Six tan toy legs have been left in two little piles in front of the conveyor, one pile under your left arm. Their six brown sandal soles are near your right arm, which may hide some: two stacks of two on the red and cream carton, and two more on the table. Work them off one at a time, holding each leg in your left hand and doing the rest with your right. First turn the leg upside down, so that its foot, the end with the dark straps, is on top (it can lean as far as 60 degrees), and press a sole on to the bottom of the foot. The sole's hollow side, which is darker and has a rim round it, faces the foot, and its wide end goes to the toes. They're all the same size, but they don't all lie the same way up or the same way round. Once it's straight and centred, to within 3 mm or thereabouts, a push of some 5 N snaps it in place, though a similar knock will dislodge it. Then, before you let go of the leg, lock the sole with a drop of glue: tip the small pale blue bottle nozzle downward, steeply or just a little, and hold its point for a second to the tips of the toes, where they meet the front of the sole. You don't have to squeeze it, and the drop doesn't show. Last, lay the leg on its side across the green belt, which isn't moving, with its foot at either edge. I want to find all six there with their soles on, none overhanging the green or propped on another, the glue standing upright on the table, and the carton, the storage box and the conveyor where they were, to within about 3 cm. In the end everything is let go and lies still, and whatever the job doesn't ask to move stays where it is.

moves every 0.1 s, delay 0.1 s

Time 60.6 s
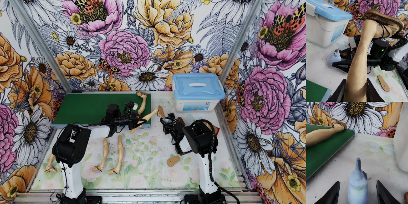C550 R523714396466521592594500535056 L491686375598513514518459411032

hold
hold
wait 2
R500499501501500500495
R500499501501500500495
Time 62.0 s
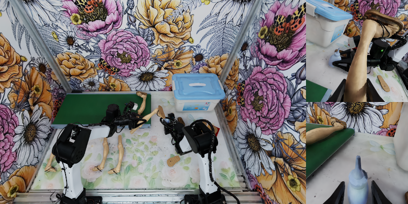C550 R523714396466522591594500535039 L491686375598513514518459411032

R500499500500500500494
R500500500500500500494
R500501500500500500494
R500501500500500500494
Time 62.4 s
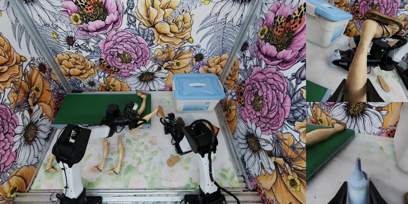C550 R523714396466521592594500535031 L491686375598513514518459411032

R500501500500500500494
R500501500500500500495
R500501500499500500495
R501498497499500500507
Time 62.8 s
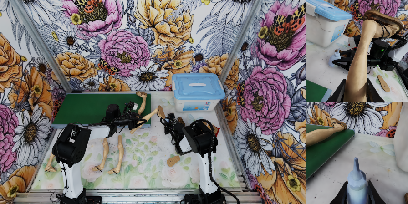C550 R523714396466521592594500535029 L491686375598513514518459411032

R502495495
R502486486496499504500
R502477477493498508500
R500466463487497518500
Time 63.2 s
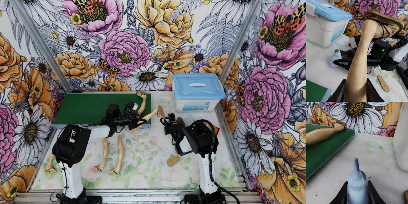C550 R524713394466523591594501535029 L491686375598513514518459411032

R495457455483495527500
R491459443475494536500
R488466435469493541500
R485473432462493542500
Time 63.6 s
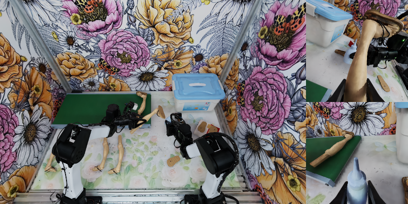C550 R524695379456523587587535535029 L491686375598513514518459411032

R482479431458492542500
R479480436455492541500
R479482439452493540500
R476482446449493538500
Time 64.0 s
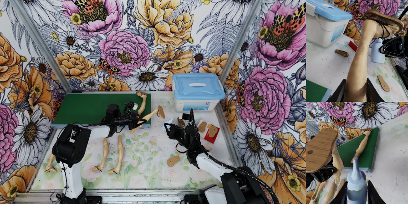C550 R520682363441525577565572526029 L491686375598513514518459411032

R474473454449494537500
R471464462449495536500
R471462465449495534500
R470462471450495530500
